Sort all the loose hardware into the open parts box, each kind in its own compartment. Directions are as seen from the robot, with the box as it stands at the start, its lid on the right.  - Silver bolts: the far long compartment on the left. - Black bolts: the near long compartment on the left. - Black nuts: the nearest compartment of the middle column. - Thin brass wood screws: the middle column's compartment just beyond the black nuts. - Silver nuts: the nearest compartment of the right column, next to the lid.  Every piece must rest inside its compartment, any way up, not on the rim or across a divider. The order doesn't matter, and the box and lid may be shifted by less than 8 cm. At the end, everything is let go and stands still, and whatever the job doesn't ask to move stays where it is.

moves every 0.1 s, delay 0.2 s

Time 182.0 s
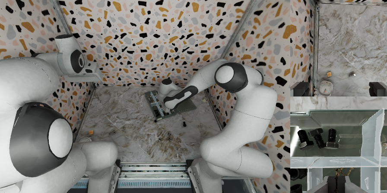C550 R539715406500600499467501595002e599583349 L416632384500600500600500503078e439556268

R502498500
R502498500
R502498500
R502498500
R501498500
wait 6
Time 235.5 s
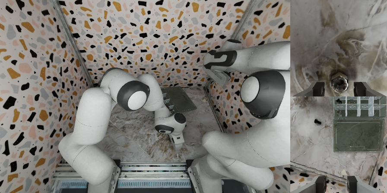C550 R618647412500600500467500594027e592555302 L550723337499600498524498403038e481580331

L500501500
hold
hold
hold
hold
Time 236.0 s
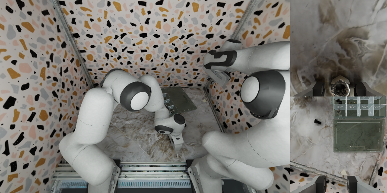C550 R618647412500600500467500594027e592555302 L549724337499600498524498403038e483582331

hold
hold
hold
L499499500501499500477
L499499500501499500477
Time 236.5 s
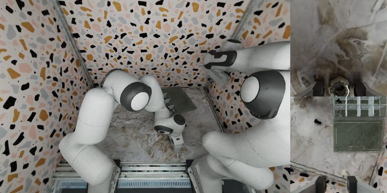C550 R618647412500600500467500594027e592555302 L550724337499600499523499403031e483582331

L499499500500500500490
L499499500500500500492
L499499500500500500492
L499499500500500500492
L499491502
L500484504
L504465520500499500490
L507448535
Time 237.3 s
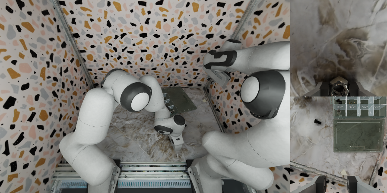C550 R618647412500600500467500594027e592555302 L550723337500600500523500403023e481580331

L510442560499498501490
L513443580500497502490
L517460591499496502490
L521477593497496502490
L524493589495497501490
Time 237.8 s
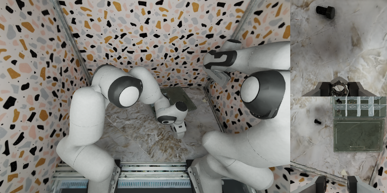C550 R618647412500600500467500594027e592555302 L554705359501600504528503404023e474576332

L528504586494497501490
L526511574494497501490
L524513563493498500490
L520513542494499500490
L516511526494500500490
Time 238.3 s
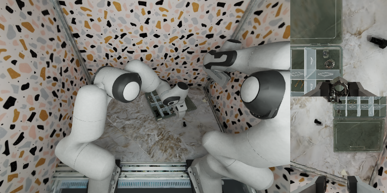C550 R618647412500600500467500594027e592555302 L559701390500600505533505406023e474583339

L512516512494500501490
L509522505495500501490
L507529502495501501490
L506534502496501501490
L506530504497501500490
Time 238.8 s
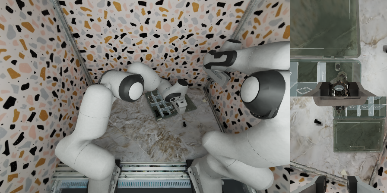C550 R618647412500600500467500594027e592555302 L562706395500600502534502406023e476591345

L507524506
L507515507
L507508507
L507504507
L507503507
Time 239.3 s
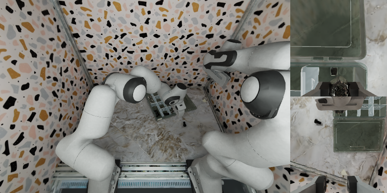C550 R618647412500600500467500594027e592555302 L562714395499600500534501406023e478595347

L505503505
L501504502
L500504500
L500503499
hold
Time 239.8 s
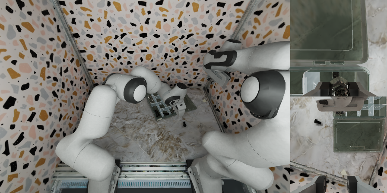C550 R618647412500600500467500594027e592555302 L563714395500600500533501406023e479596347

hold
hold
L500501500499500500514
L500501500499500500506
hold
L500500500499500500495
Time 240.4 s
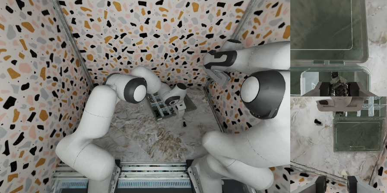C550 R618647412500600500467500594027e592555302 L563715396500600500533500406033e479596347

hold
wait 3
L499494499
L499489498
L500477497499498500500
L500466494499496500500
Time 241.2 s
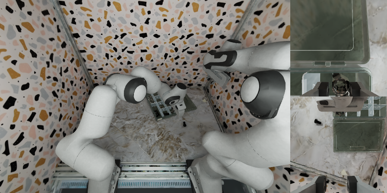C550 R618647412500600500467500594027e592555302 L563714396500600500533500405026e479595347

L505465485499485501500
L509468476499475502500
L517478462499460502508
L523487451499450503508
L525493445500444503510
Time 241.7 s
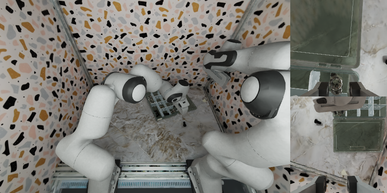C550 R618647412500600500467500594027e592555302 L569706391503600499557497418031e481593343

L525494445500441504506
L522494452501444503505
L519493459502448502500
L511494472502459502500
L505497482502469501500
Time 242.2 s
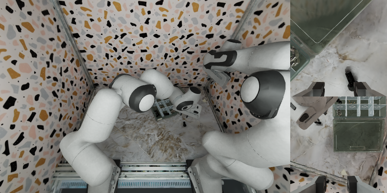C550 R618647412500600500467500594027e592555302 L582706372500600498596499471038e489591334

L499497492502480501500
L495496499502488500500
L494495501502493500500
L494495501502495500500
L495494500502496500500
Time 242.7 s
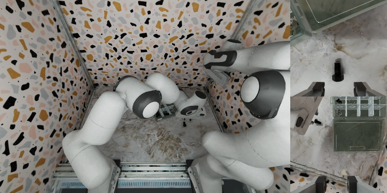C550 R618647412500600500467500594027e592555302 L583707369500600498599500489038e493590330

L496494499501496499500
L496494498
L496495497
L496497497
L497499498
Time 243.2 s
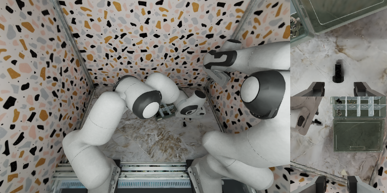C550 R618647412500600500467500594027e592555302 L583706369500600499600500493038e492589330

L498501499
hold
hold
hold
hold
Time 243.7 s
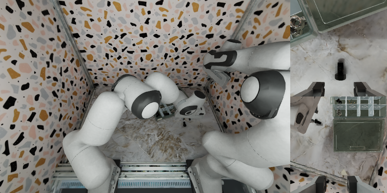C550 R618647412500600500467500594027e592555302 L582706368500600499600500493038e493589329

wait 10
L505506502
L508512503
L509526503500499500500
L510537502
L508543502
L507545502
L506537503
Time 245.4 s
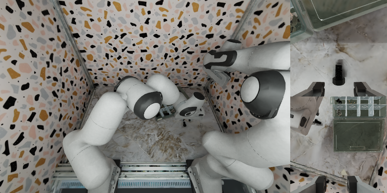C550 R618647412500600500467500594027e592555302 L583713368501600498600499493038e494593331

L505529503
L503518503
L502511503
L500504502503500501500
L498501501503500501500
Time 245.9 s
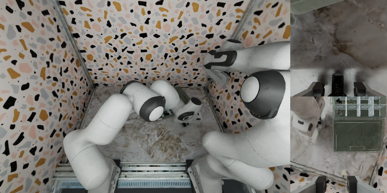C550 R618647412500600500467500594027e592555302 L583724368501600497600499494038e498600333

L499500501503500501500
L499500501503500501500
L498500501503500501500
L498500501503500501500
L498500501503500501500
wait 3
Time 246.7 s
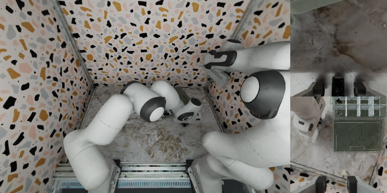C550 R618647412500600500467500594027e592555302 L583724368501600499600499494038e498600332

L498499499
L498499500
L498499500
L499498500
L499498500
L499498499
L499498499
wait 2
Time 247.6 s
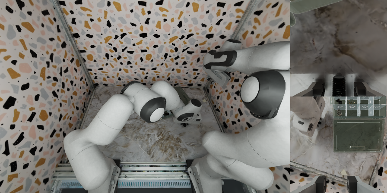C550 R618647412500600500467500594027e592555302 L583724368500600500600500494038e499600332

hold
hold
hold
L501500500500500500471
L501500500500500500471
L501500500500500500485
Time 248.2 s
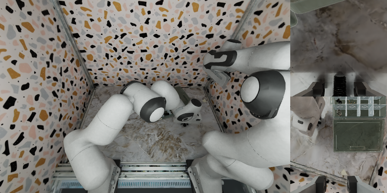C550 R618647412500600500467500594027e592555302 L583724368500600500600500494024e498600332

L501500500500500500494
L501500500500500500494
L501500500500500500494
L499493501500501500490
L497486502500502500490
L481467508500512500490
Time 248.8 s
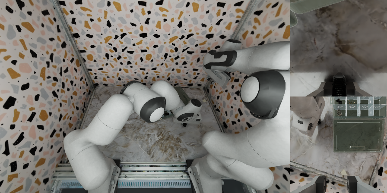C550 R618647412500600500467500594027e592555302 L583724368500600500600500494015e497597332

L465450514499522501490
L440443523499536501490
L419442529498546502490
L404457531498553502490
L398473530498556503490
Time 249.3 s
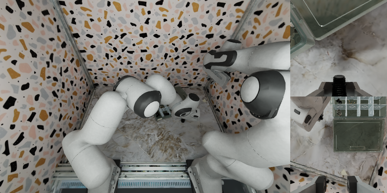C550 R618647412500600500467500594027e592555302 L569708378502600502591499459015e486588334

L403487525498556502490
L411494522498555501490
L432497515499546499490
L450497510499537499490
L473497503499524499490
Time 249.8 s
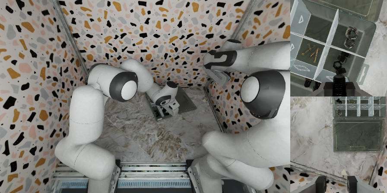C550 R618647412500600500467500594027e592555302 L537704390499600500553501415015e468577337

L490498498500515499490
L500507496500509499490
L503516496500506499490
L503526497499504499490
L504533500499503498490
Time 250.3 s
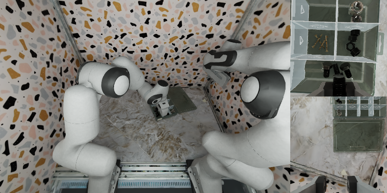C550 R618647412500600500467500594027e592555302 L529705391499600500535501406015e462576338

L504532502
L504528503
L505519505
L506511506
L506506507
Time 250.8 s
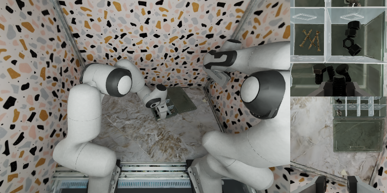C550 R618647412500600500467500594027e592555302 L528714389500600499533499406015e464579341

L505505507
L506504508
L507505508
L506504506
L504504504
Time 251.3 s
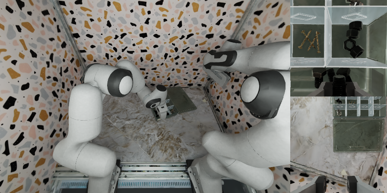C550 R618647412500600500467500594027e592555302 L529715390501600500533500406015e464581342

L502503503
L501502502
L501502502
L501502502
L501502501
hold
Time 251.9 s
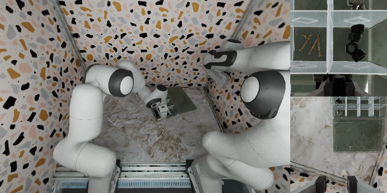C550 R618647412500600500467500594027e592555302 L530715391501600500533500406015e465582343

hold
hold
hold
hold
L499499500500500501516
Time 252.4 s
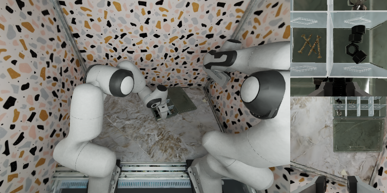C550 R618647412500600500467500594027e592555302 L530716391501600500533499406015e465582343

L499499500500500501516
L499499500500500501515
hold
hold
hold
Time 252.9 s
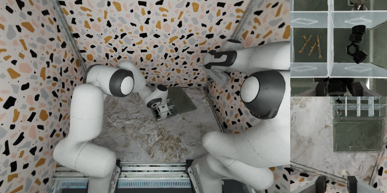C550 R618647412500600500467500594027e592555302 L530716391500600499533499406029e465582343

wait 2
L500493499
L499487499
L499469499
L500452498
L500436496
L498426494
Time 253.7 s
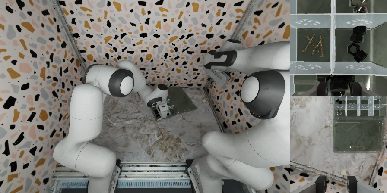C550 R618647412500600500467500594027e592555302 L531709393499600501534501406029e463578339

L494423493
L491424491
L490432490
L490439489
L491455489498502499500
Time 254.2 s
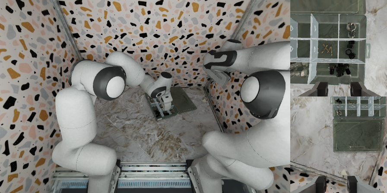C550 R618647412500600500467500594027e592555302 L532682394499600501534502406029e459568328

L493469490498502499500
L494484490497502498500
L494495491497501498500
L495501492497501498500
L495502492497501498500
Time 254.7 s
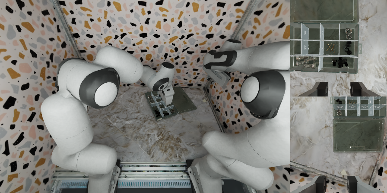C550 R618647412500600500467500594027e592555302 L532671393498600502534503406029e457563320

L495502493497502498500
L496501493497502498500
L496500494
L497499496
L499498498
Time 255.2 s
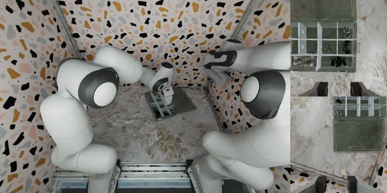C550 R618647412500600500467500594027e592555302 L531672392499600499533500406029e457562320

hold
hold
hold
hold
hold
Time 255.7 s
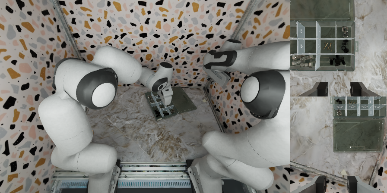C550 R618647412500600500467500594027e592555302 L530671391500600499532499405029e456562319

hold
hold
hold
hold
hold
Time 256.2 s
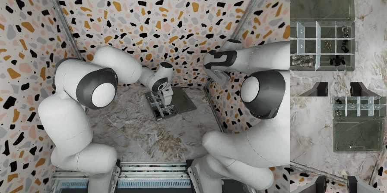C550 R618647412500600500467500594027e592555302 L530671391500600499532499405029e456562319

hold
hold
hold
hold
hold
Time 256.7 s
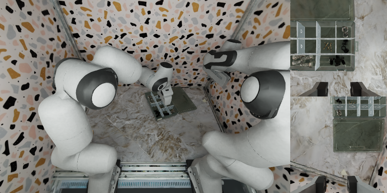C550 R618647412500600500467500594027e592555302 L530671391500600499532499405029e456562319

hold
hold
hold
hold
hold
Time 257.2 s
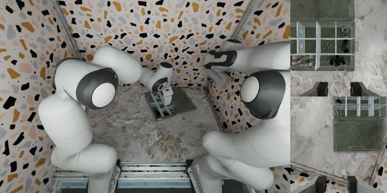C550 R618647412500600500467500594027e592555302 L530671391500600499532499405029e456562319

done
